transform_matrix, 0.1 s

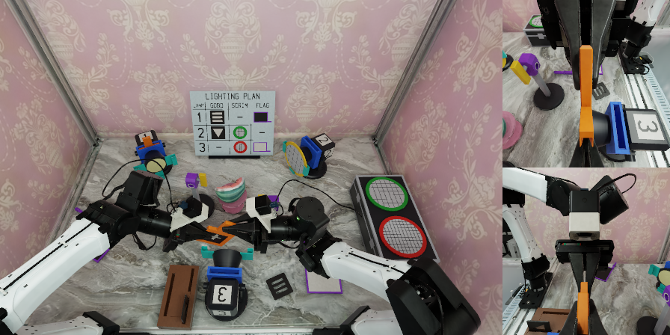R 202 5 260, 1 100 2, 100 -1 1, 8. L 203 58 222, 0 -86 -50, -100 0 -1, 3. Camera -127 -39 879, 63 -1 -77, -1 -100 1
right matrix: -0.007 1.000 0.008 0.202 -0.024 -0.008 1.000 0.005 1.000 0.006 0.024 0.260; gripper: 0.008
left matrix: -0.006 -1.000 0.000 0.203 -0.502 0.003 -0.865 0.058 0.865 -0.005 -0.502 0.222; gripper: 0.003

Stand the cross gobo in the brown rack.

right matrix: -0.012 1.000 0.007 0.202 -0.026 -0.007 1.000 0.005 1.000 0.011 0.026 0.261; gripper: 0.000
left matrix: -0.001 -1.000 -0.003 0.202 -0.501 0.003 -0.865 0.076 0.865 0.000 -0.501 0.232; gripper: 0.000
